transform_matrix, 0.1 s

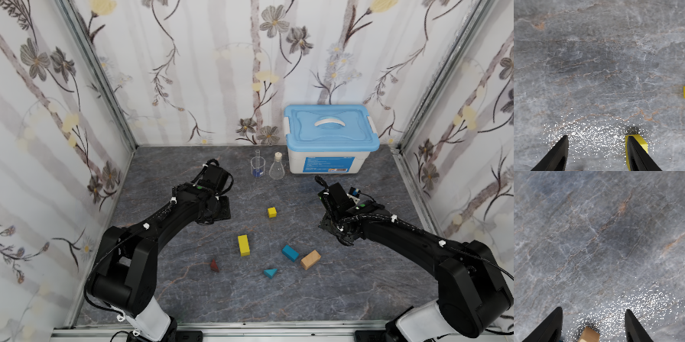R 313 -187 101, 43 -10 -89, -46 -88 -12, 55. L 355 188 107, 37 -4 -93, 12 -99 9, 56. Camera -124 61 905, 63 0 -77, 0 -100 0
right matrix: 0.774 -0.460 0.435 0.313 -0.465 -0.879 -0.102 -0.187 0.429 -0.123 -0.895 0.101; gripper: 0.055
left matrix: 0.921 0.118 0.372 0.355 0.143 -0.989 -0.041 0.188 0.363 0.091 -0.927 0.107; gripper: 0.056

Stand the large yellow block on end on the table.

right matrix: 0.754 -0.620 0.216 0.278 -0.623 -0.780 -0.065 -0.169 0.208 -0.085 -0.974 0.098
left matrix: 0.981 0.167 0.096 0.326 0.171 -0.985 -0.033 0.165 0.089 0.049 -0.995 0.102
